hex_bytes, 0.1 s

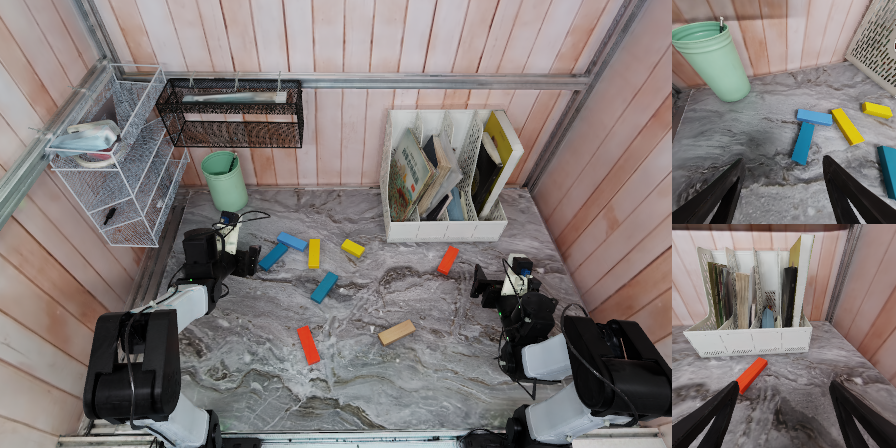R 389 766 485, 6 15 99, 100 0 -6, 90. L -228 765 552, 22 51 83, 97 -1 -25, 76. Camera 886, 0 77 63, 100 0 0

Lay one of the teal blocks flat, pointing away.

80080080080080080000083980F8777A66D78913A8
